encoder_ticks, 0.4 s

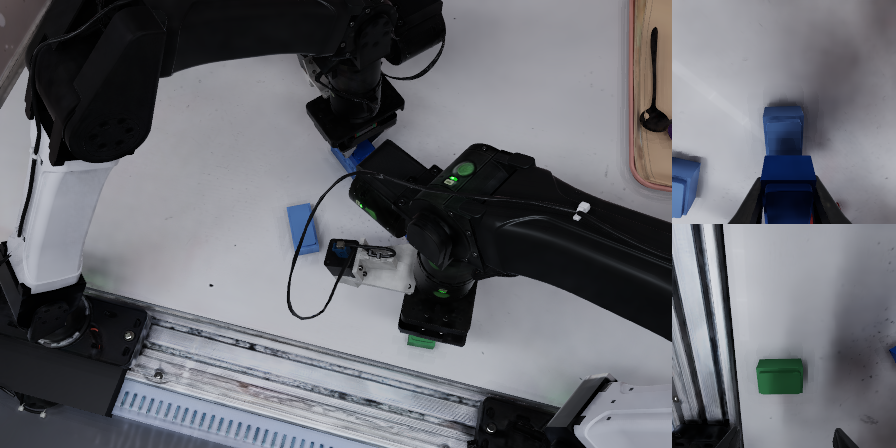R joints 59 82 52 -64 2 -31, 110 -126 85, -2 -5 -100, 100 0 -2, 64. L joints -42 125 100 -62 0 -89, 311 12 59, 2 -3 -100, 72 -69 4, 31. Camera -97 -71 720, 40 11 -91, 25 -97 -1
2725,2978,2640,1322,2075,1692,64,1566,3466,3181,1337,2052,1034,31

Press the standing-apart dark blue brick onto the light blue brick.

2736,2960,2600,1370,2067,1659,64,1566,3466,3182,1337,2052,1026,17
